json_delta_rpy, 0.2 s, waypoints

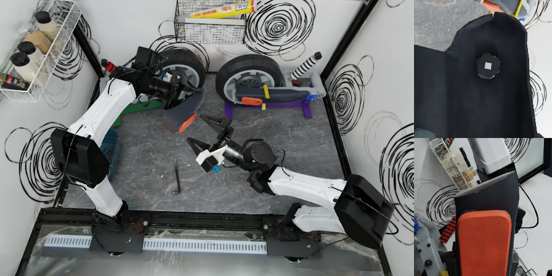R 211 26 326, 42 86 29, 32 -44 84, 88. L 358 51 280, 7 -87 -49, 34 -45 83, 65. Camera -130 -11 886, 49 2 -87, 3 -100 0

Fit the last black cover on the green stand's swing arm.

{"right": {"position": {"x": 10.1, "y": 26.2, "z": 7.8}, "rotation": {"roll": 1.8, "pitch": 1.2, "yaw": 0.6}}, "left": {"position": {"x": 0.0, "y": 0.0, "z": -0.4}, "rotation": {"roll": 0.0, "pitch": 0.3, "yaw": -0.6}, "grip": 0.27}}
